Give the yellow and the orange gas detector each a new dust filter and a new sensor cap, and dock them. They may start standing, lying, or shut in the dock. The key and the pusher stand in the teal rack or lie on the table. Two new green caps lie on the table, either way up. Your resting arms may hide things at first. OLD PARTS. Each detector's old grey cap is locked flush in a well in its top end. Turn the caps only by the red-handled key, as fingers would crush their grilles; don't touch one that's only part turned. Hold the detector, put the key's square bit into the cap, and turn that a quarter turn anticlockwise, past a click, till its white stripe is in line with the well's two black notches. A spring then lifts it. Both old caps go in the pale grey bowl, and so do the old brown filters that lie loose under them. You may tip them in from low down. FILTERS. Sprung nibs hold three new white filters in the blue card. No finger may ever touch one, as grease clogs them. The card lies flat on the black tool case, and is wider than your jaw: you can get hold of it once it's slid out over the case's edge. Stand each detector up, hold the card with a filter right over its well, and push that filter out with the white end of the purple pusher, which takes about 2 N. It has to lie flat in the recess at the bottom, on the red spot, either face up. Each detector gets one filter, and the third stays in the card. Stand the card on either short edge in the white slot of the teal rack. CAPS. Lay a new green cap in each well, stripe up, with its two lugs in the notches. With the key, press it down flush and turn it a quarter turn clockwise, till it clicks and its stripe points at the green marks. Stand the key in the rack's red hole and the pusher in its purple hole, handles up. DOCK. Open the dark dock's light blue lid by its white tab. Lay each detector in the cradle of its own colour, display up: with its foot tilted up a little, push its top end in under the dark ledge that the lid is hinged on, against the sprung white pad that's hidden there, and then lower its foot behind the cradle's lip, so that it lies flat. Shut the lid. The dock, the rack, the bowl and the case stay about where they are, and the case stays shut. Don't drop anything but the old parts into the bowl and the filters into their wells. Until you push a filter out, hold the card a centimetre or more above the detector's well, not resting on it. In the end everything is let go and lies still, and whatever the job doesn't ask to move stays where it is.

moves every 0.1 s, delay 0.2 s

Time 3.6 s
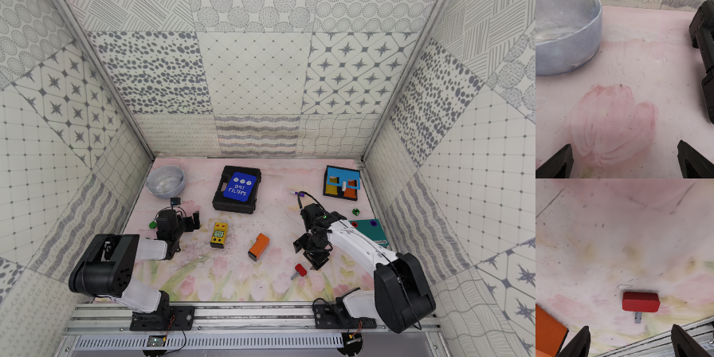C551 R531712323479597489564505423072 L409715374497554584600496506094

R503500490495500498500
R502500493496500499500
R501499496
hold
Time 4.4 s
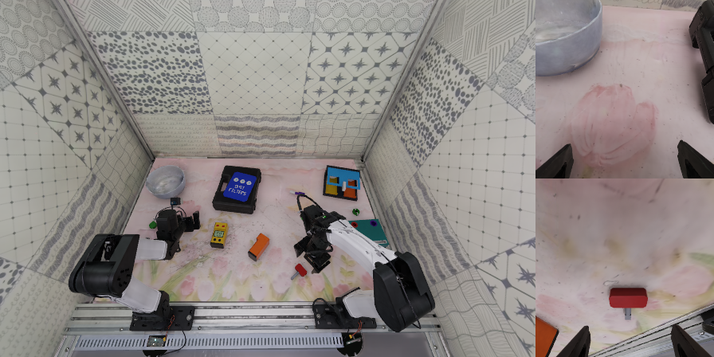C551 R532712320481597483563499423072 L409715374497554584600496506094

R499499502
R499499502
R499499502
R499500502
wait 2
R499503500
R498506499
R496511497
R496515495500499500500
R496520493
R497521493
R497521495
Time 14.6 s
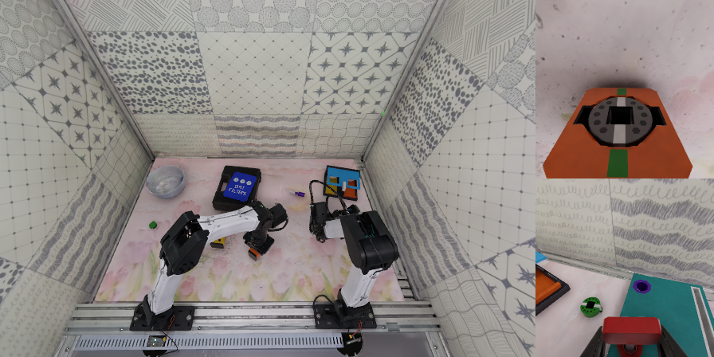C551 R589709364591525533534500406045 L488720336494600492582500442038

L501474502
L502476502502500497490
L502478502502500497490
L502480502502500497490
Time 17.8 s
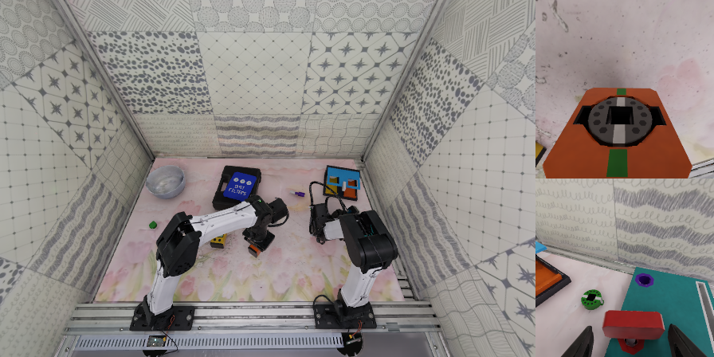C551 R589712364590528535536499407067 L488712336496600493581499442038

R477487490499499499500
R472483488497498501500
R483481488492493503500 L504495504499504498490
R496480489487490505500 L508489508498507496490
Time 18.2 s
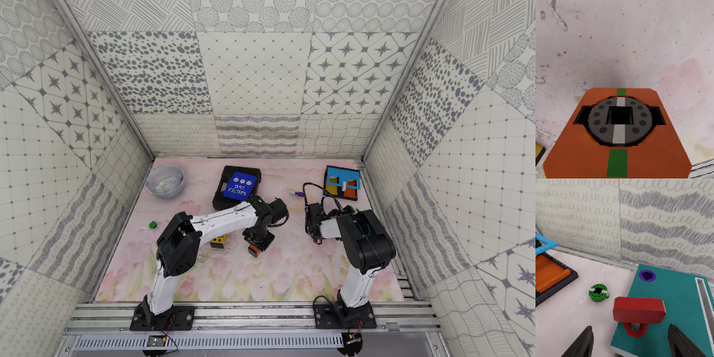C551 R583711364589528536538498408067 L488712336496600493581499442038

R505483491483486507495 L518483515500511491490
R506489497479483509495 L526476523502513486490
R504495501477480509494 L531477525506513482490
R501498503476478510500 L535481526509511480490
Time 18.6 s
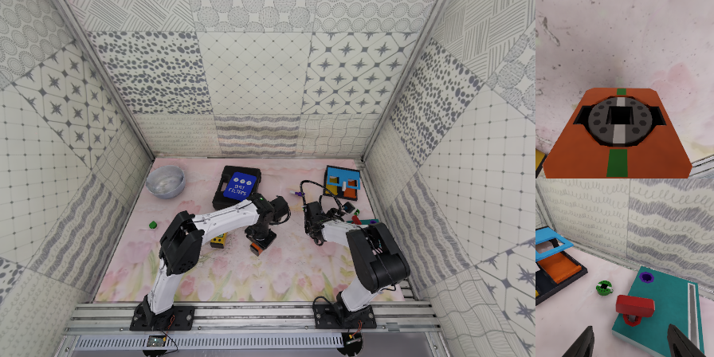C551 R581703361584535542547493412064 L491711338500600492577495437038

R500500503476476510494 L538487524513508478490
R499501502476475510500 L542488525516506476490
R498502502476475511494 L542486524518504474490
R496501504477475511500 L544477525520502471490
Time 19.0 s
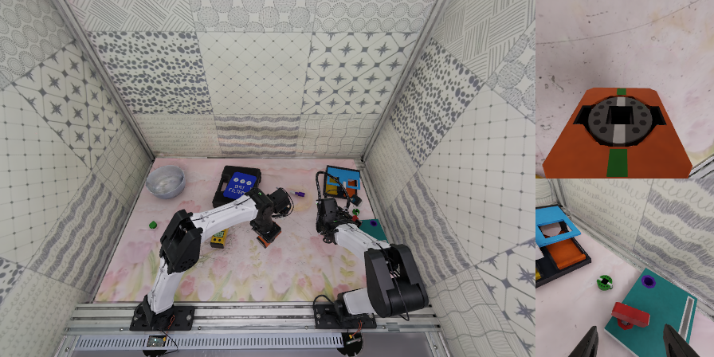C551 R584700362573549547561481423057 L499709344514599497570488429038

R494499506478475512494 L547465526522501468490
R494498505479475512500 L550459526524500466490
R494498503479475513494 L550456523524499465490
R493497501480475513500 L548456520524499465490
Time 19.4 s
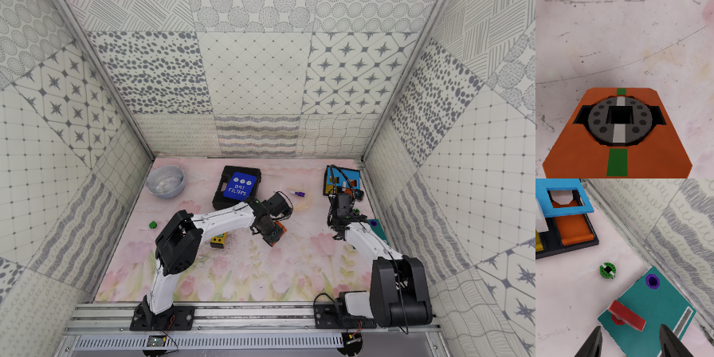C551 R586700362560565546576472442050 L505714348529595508566486427038

R492498501480475513494 L545453519523498464490
R492500500479475513500 L543448519524497463490
R492504499478475514495 L540442517524496462490
R492505497478475514500 L538437514524496461490
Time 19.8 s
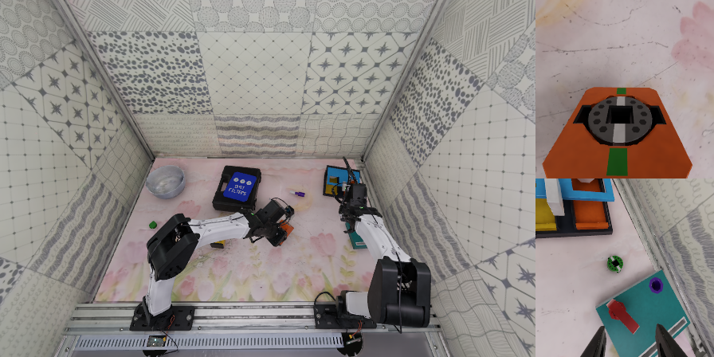C551 R588698364545578543588470463044 L512715349548585521563484424038

R492505496479476514500 L534433512524496460490
R491505496479476514500 L530431511524496460490
R492505495479476515500 L525429508525496459490
R491504494485482512500 L522431510521496466490
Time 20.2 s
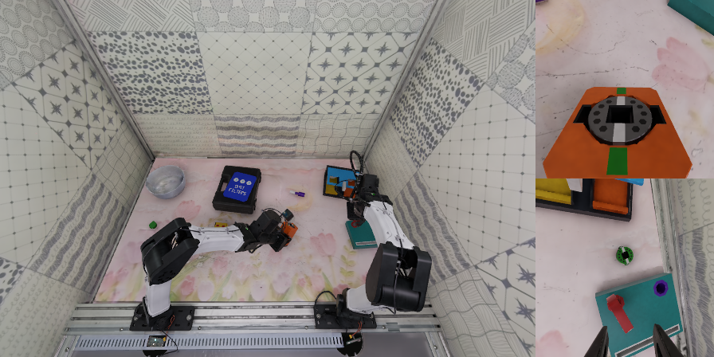C551 R589698365530590533595473488040 L517714348565569532559481422038

R491504493485482512500 L519428508522496465490
R489503492489487510495 L518429511518496470490
R492502496487486511495 L513437506521496469490
R494503495485484512500 L510444502522497468490
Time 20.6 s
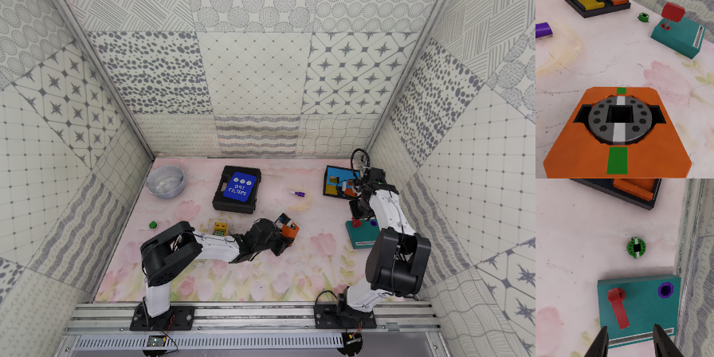C551 R590699365519596522597479508039 L519711346576552540556480420038

R495504495482482514500 L510460501525498471490
R495505493480481515500 L512475504527498476490
R491504490484485513500 L513485509526498482490
R489502488490490511500 L513483511524498485490
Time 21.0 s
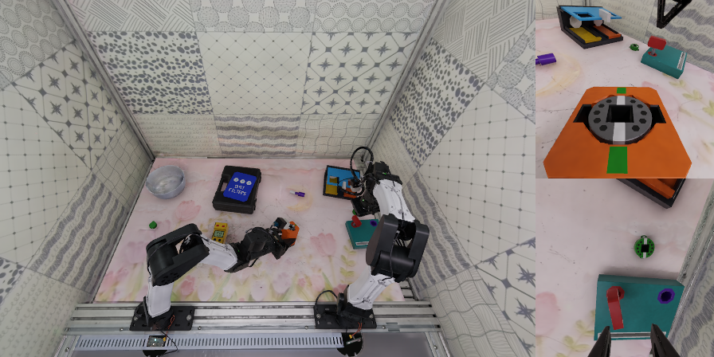C551 R592700366511599511596487524036 L521709345582533546553482417038

R487500487494495509500 L512474511521498486490
R489498490496498507500 L510479510516498489490
R490498493498499507500 L509484508512498491490
R491498494498500506500 L507488507510498492490
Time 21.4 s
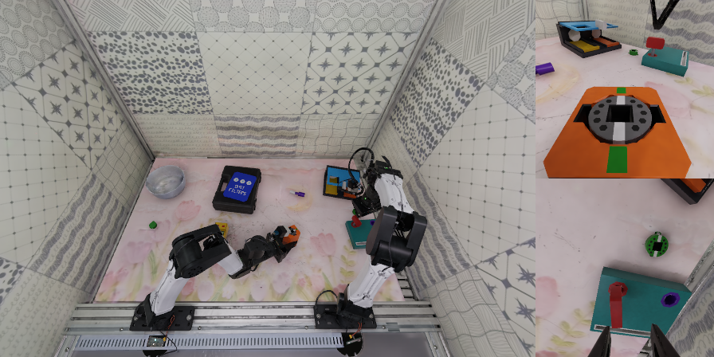C551 R591701365506600502594494534036 L523714346584522549552493415038

R493498496499500505500 L506491506508498493490
R495498498500501504500 L504494506506498494490
R498498500 L504495505504498496490
R499498501 L503495504503498496490
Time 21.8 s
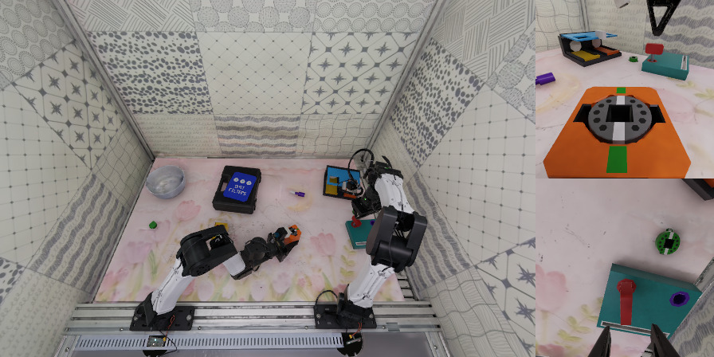C551 R590701364502600500594498535036 L524715347585515550551497414038

L502495504503498497490
L502498504502498497490
L502501504502498498490
L502504504502498498490
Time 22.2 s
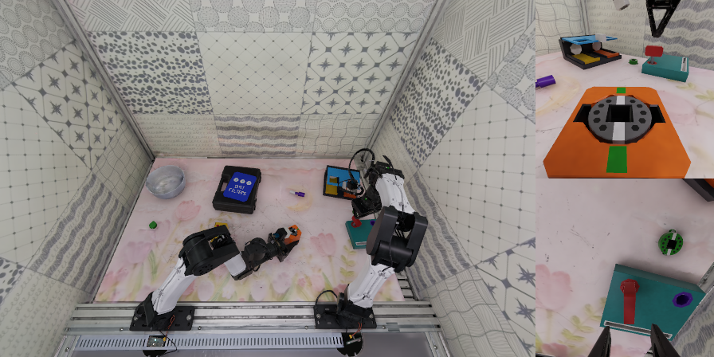C551 R589701364500600500594500535036 L524715347585513551551498414038

L502503504502498498490
L501503503
L501503503
L501503503
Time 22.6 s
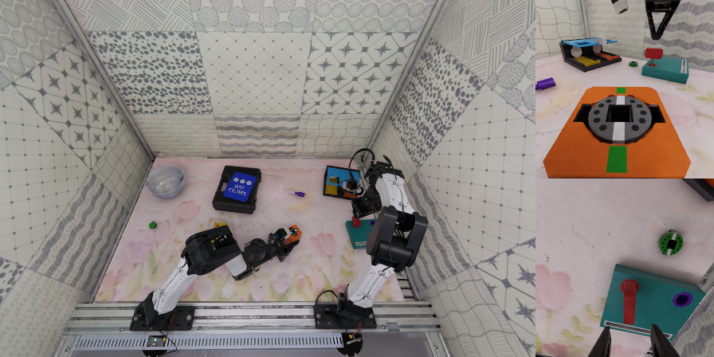C551 R589701364500600500594500535036 L525715347585511551551498414038

L501503503
L500503503
L500503502
L499503502
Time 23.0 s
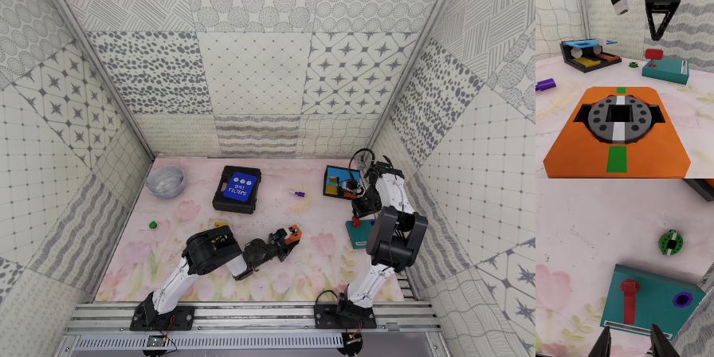C551 R589701364500600500594500535036 L525715348585510551551498414038

L499503502
L499503501
L499503501
L499503501
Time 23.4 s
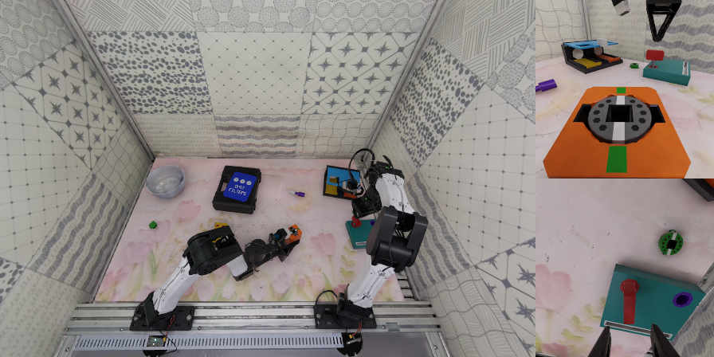C551 R589701364500600500594500535036 L525715348585509552552498415038

L499503501
L499503500
L500503500
L499503500
L499503500
L500502500
R501509498500500499495 L500502499
R502518497500499498495 L500502500
R502526496 L500502500
R501529496 L500502500
R502524500 L500502499
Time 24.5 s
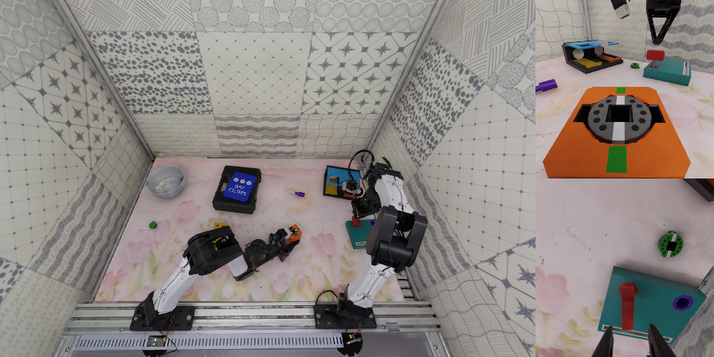C551 R589704364500600500594500535032 L525715348585509552552499415038

R501521501 L500502500
R501515501 L500502500
R500511499 L500502500
R500508498 L500502499
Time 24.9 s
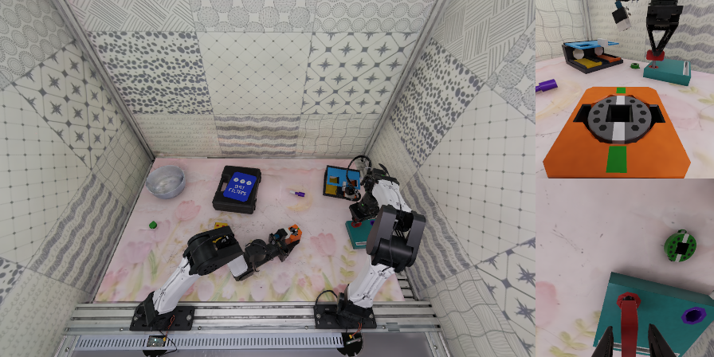C551 R590710363502600501594498535032 L525715348585509552552499415038

R499508496 L500502500
R499508495 L500502500
R499508495 L500502500
R499507495497499500468 L500502499
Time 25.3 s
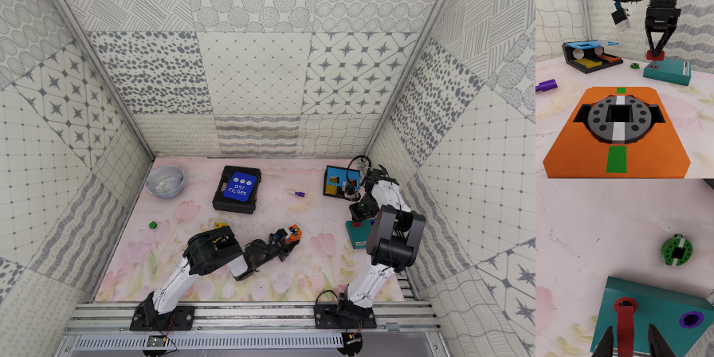C551 R590710364502600503594497535032 L525715348585509552552499415038

R499505497498500500468 L500502499
R499505498498500500487 L499502500
R501504498499500500489 L499502500
R501504498499500500489 L499502500
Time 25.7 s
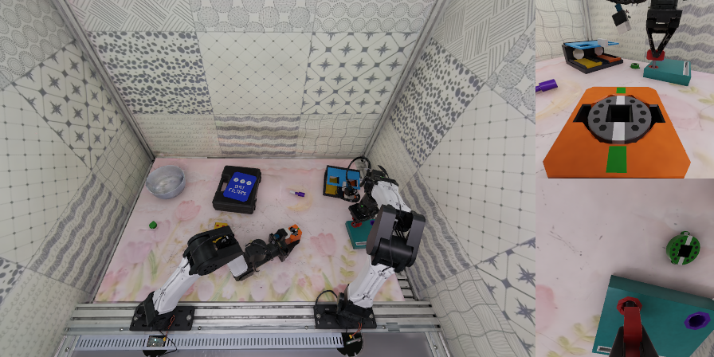C551 R589711363501600502594498535012 L525715348585509552552499415038

R501504498499500500489 L500502499
R500504498 L500502499
R500504498 L500502499
R500504498 L500502500
R500504498 L499502500
R500498498
R499492498
R497477498499501500490
R495462498499502500490
R484460496500510500490
R472464493500517500490
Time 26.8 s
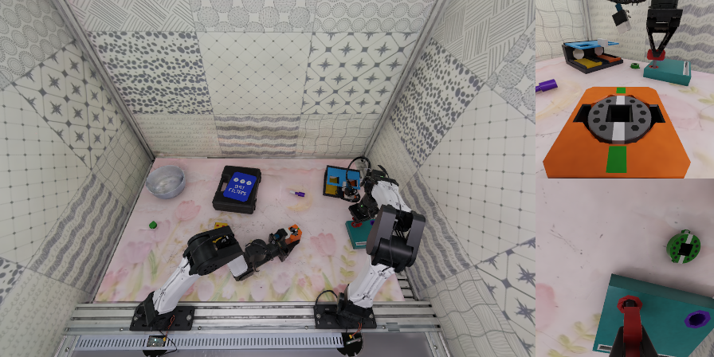C551 R589710363501600501594499535011 L525715348585509552553499415038

R461470488500522501490
R458471488502526501490
R459472487503529501490
R460474487503530501490
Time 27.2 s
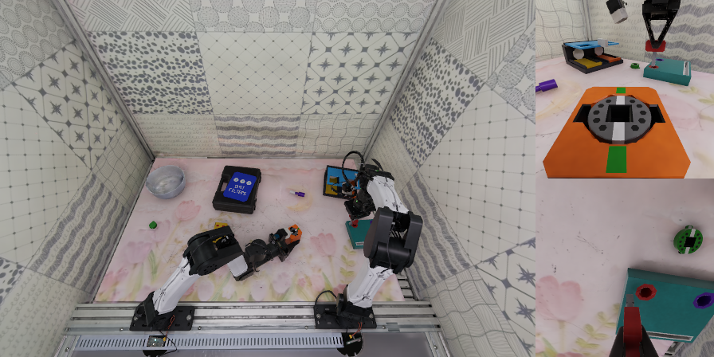C551 R582704362502600498597498524011 L525715348585509552553499415038

R460475488503531501490
R460475489503531501490
R461475489503531501490
R461475488503532501490
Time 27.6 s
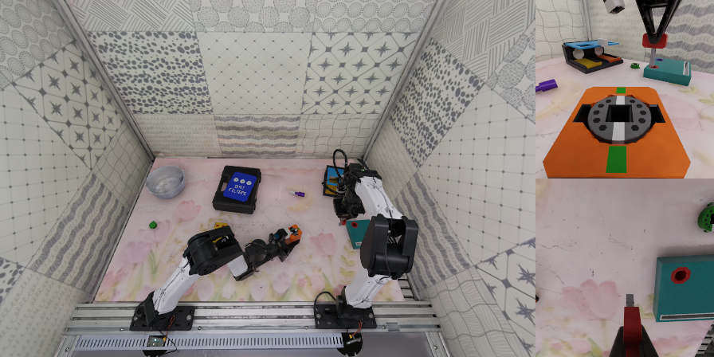C551 R569700359503600498600497500011 L525715348585509552553499415038

R461475488503532501490
R460474488503532502490
R461473489504532502490
R461471491505532502490
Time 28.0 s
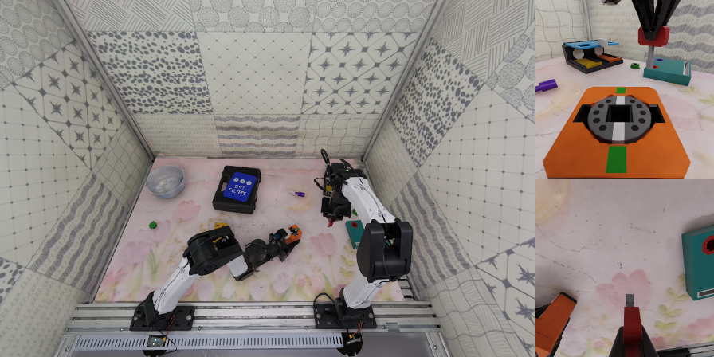C551 R556697356503600497597496475011 L525715348585509552553499415038

R461470492505532502490
R460469492505532502490
R460470491505532503490
R462472490504531503490
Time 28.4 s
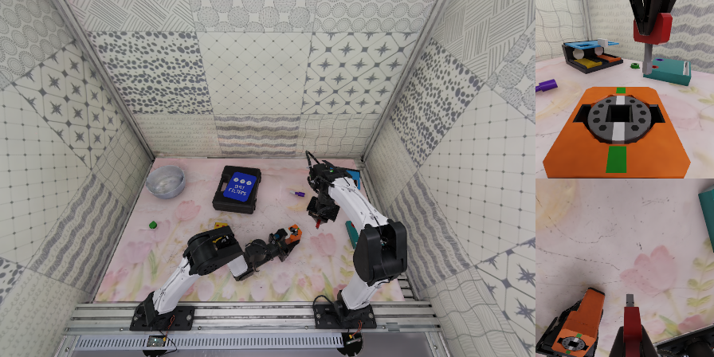C551 R544694353503600496587495451011 L525715348585509552553499415038

R474477492503525503490
R478479493502523503490
R480481494502520502490
R479482494502518502490
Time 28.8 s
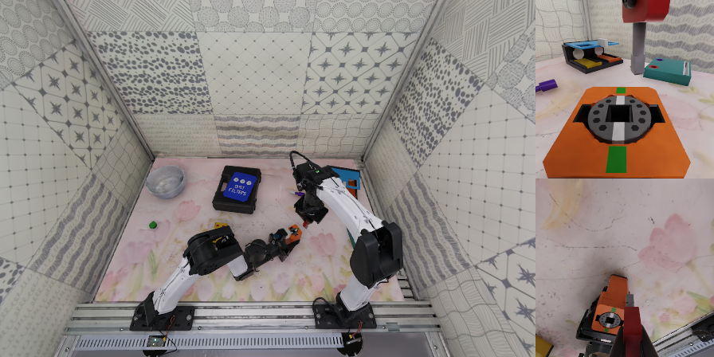C551 R533690351503600498574497432011 L525715348585509552553499415038

R479483494501515502490
R487486496501512502490
R491489497500511502490
R491492496501509502490
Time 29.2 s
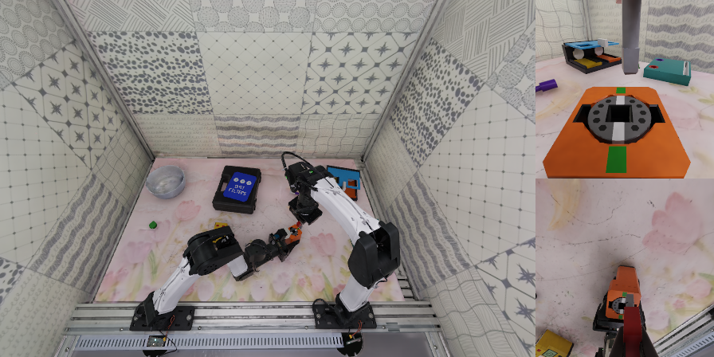C551 R528688350502600499563498423011 L525715348585509552553499415038

R489493496501508502490
R488494496501507502490
R489495497501507502490
R490496498501507502490
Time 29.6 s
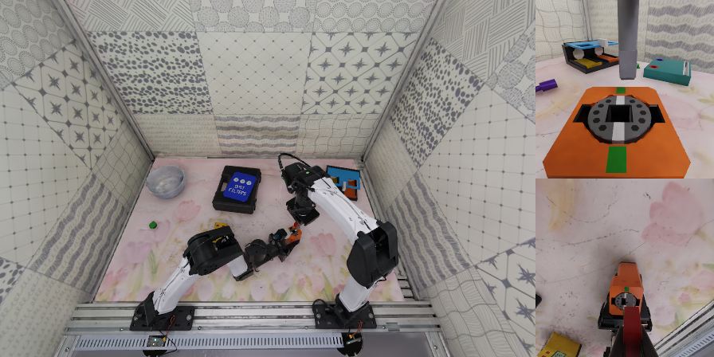C551 R526688349502600499557498418011 L525715348585509552553499415038

R492495499501506502490
R494494499501504502490
R496494499501503502490
R496493499
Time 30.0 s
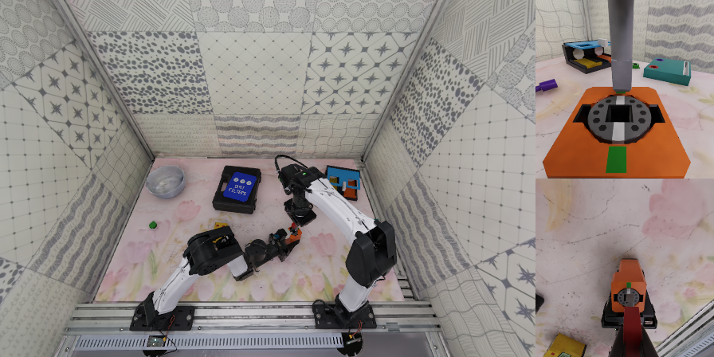C551 R524688348502600499553498416011 L525715348585509552553499415038

R496493499
R497493499
R497493499
R497493499
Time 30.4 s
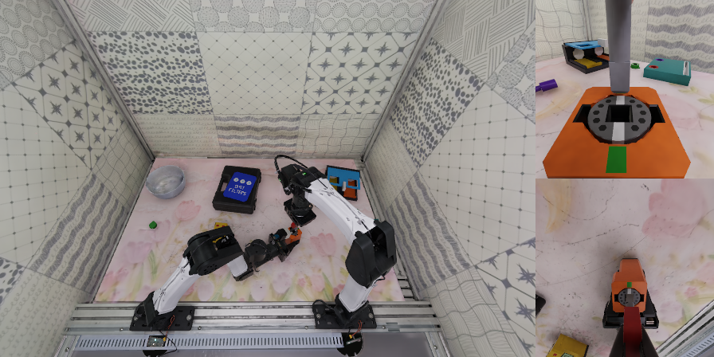C551 R523688348502600499552498415011 L525715348585509552553499415038

R498494499
R499495499
R501496499
R501496499
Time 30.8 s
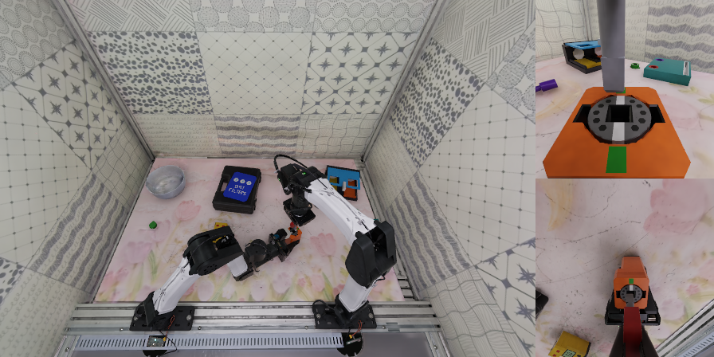C551 R522688348501600499552499414011 L525715348585509552553499415038

R501497500
R501498500
R501498500
hold
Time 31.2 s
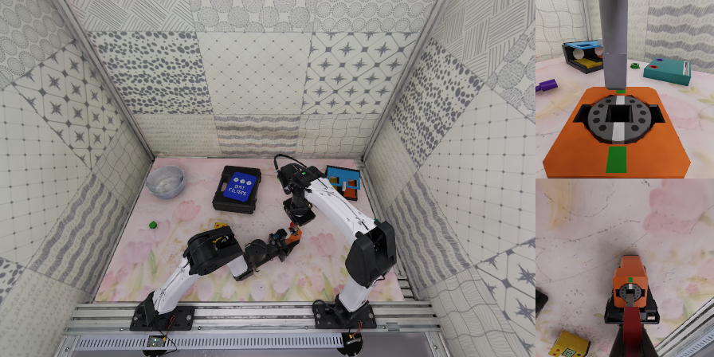C551 R522687348501600499552499414011 L525715348585509552553499415038

hold
hold
hold
hold
hold
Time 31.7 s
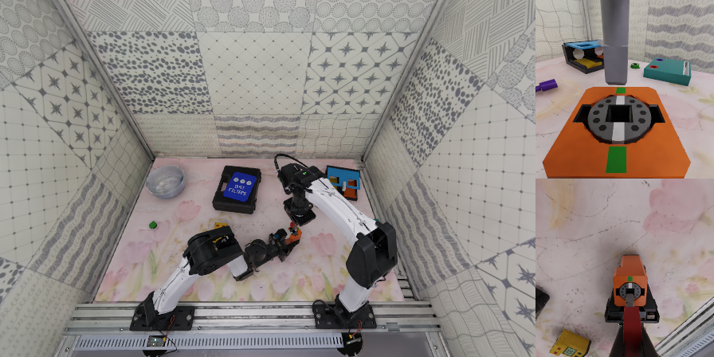C551 R522687348500600500552500414011 L525715348585509552553499415038

R499503500500499500490
R498506499
R498509498500498500490
R497512498500497500490
R497511498
R496508500
R497505500
R497505500
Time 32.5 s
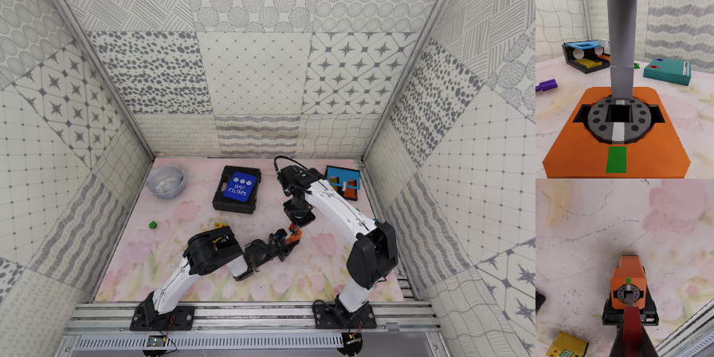C551 R522688347501600499552499415011 L525715348585509552553499415038

R498505499
R498505499
R499504499
R499502500
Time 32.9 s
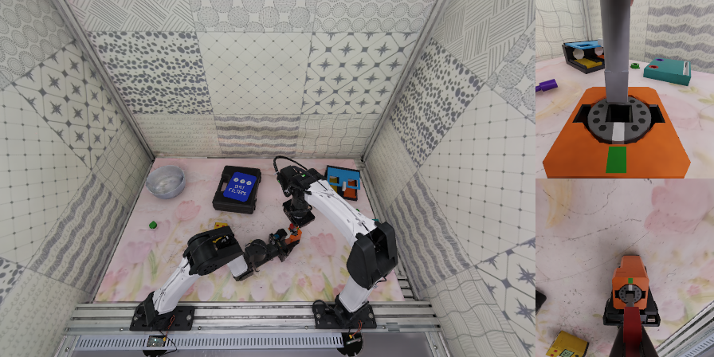C551 R522689347500600500553500415011 L525715348585509552553499415038

hold
hold
hold
hold
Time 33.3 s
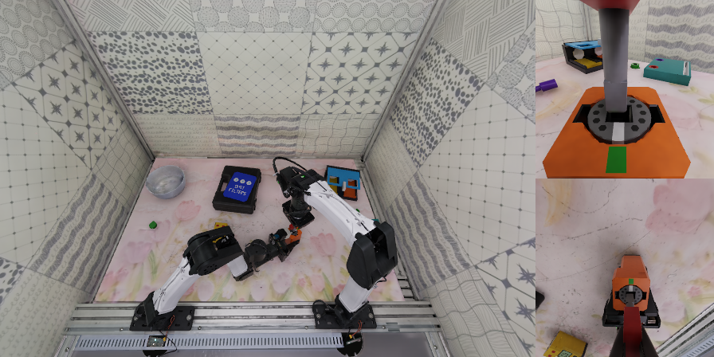C551 R522690347500600500554500416011 L525715348585509552553499415038

R500501499500501500490
R500503497500502500490
R500506498
R500507499
R500506501
R500504500
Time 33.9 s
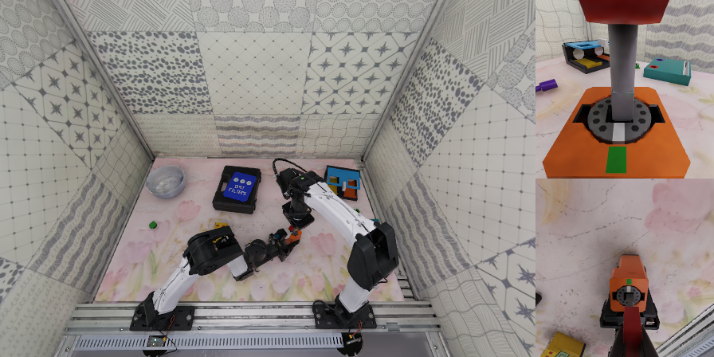C551 R522691347500600500554500416011 L525715348585509552553499415038

hold
hold
hold
R500502500
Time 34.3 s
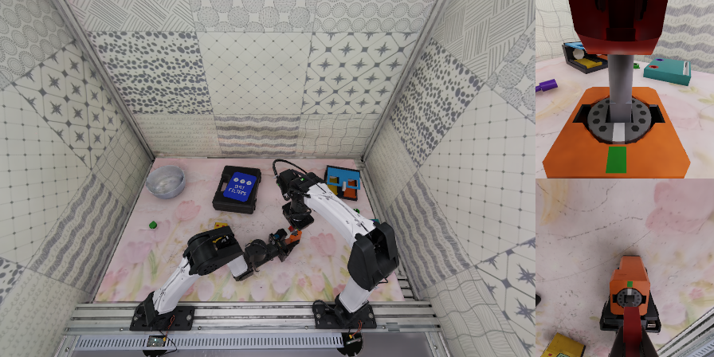C551 R522692347500600500554500416011 L525715348585509552553499415038

R500502500
R501502500499501501490
R501501501498501503490
R501501501498492503490
R500501500499483502490
